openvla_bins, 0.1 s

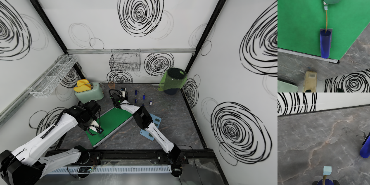R -134 27 950, 28 -41 87, 96 19 -22, 19. L -354 227 653, -30 47 83, -49 67 -56, 30. Camera 801, 0 -64 -77

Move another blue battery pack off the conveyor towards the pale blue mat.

129 129 110 128 118 114 0 128 128 128 128 128 128 84
